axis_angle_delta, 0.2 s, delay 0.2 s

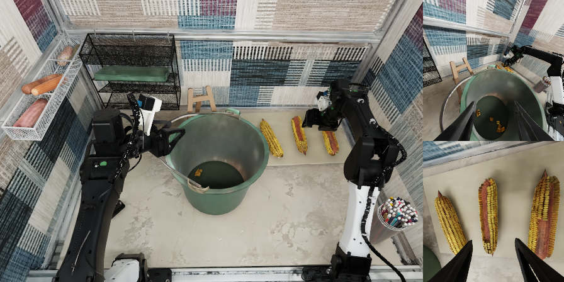R 533 -337 110, 34 17 -93, -5 -98 -19, 71. L 315 183 353, 63 -74 -24, -70 -67 26, 59. Camera -147 94 885, 62 -2 -79, -2 -100 1

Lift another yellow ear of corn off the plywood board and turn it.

right position: -1.9 1.3 -1.3; rotation: 0.28 0.96 0.09 7.4; gripper: 7.2
left position: 0.0 0.0 0.0; rotation: -0.34 0.14 -0.93 0.1; gripper: 5.9
